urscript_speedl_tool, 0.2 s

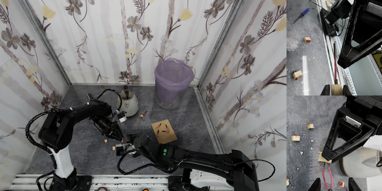R -59 680 286, -63 53 56, 0 -73 69, 36. L -106 701 303, 76 34 -55, -22 -66 -72, 14. Camera 864, 2 76 65, 100 -2 0

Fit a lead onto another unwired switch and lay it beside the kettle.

speedl(in_tool([-0.009, -0.008, -0.040, 0.00, -0.02, 0.00]), a=5) # right
rq_move(159) # right
speedl(in_tool([0.002, 0.001, 0.006, 0.00, 0.00, 0.00]), a=5) # left
rq_move(255) # left
